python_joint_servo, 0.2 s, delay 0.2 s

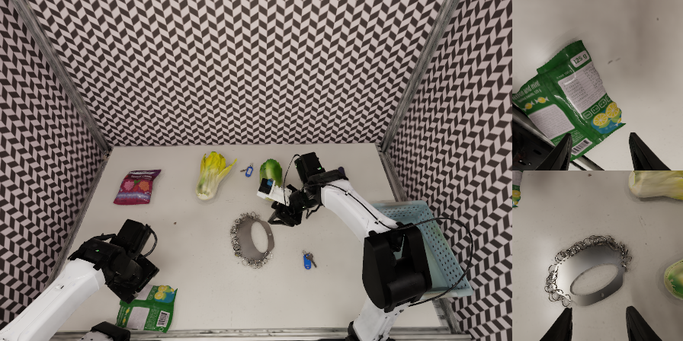R joints 17 99 77 -47 -35 -51, 340 -97 136, 10 63 -77, 97 -23 -6, 48. L joints -19 59 42 -66 -3 -72, 158 262 82, 11 0 -99, 80 -59 9, 56. Camera -109 -48 883, 64 0 -77, -1 -100 -1
right.servo_j([0.303, 1.723, 1.337, -0.816, -0.609, -0.895])
right.gripper.move(0.048)
left.servo_j([-0.326, 1.027, 0.731, -1.157, -0.044, -1.254])
left.gripper.move(0.056)

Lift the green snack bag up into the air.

right.servo_j([0.334, 1.692, 1.329, -0.791, -0.626, -0.922])
left.servo_j([-0.352, 1.066, 0.738, -1.216, -0.072, -1.310])
